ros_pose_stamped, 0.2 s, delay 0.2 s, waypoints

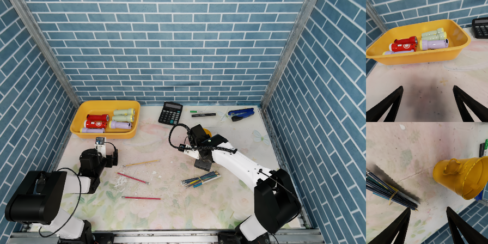R 310 -167 115, 38 -7 -92, 87 -32 38, 68. L 382 303 63, 90 4 -44, -2 -99 -13, 94. Camera -124 -62 888, 64 -1 -77, -1 -100 0
right_pose: {position: {x: 0.3097, y: -0.1673, z: 0.1147}, orientation: {x: 0.799, y: 0.567, z: 0.139, w: 0.142}}
right_gripper: {position: 0.0678}
left_pose: {position: {x: 0.3823, y: 0.3035, z: 0.0634}, orientation: {x: -0.848, y: 0.041, z: -0.525, w: 0.051}}
left_gripper: {position: 0.0938}

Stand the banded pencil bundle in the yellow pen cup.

right_pose: {position: {x: 0.2742, y: -0.1445, z: 0.1040}, orientation: {x: 0.702, y: 0.694, z: 0.003, w: 0.161}}
right_gripper: {position: 0.0680}
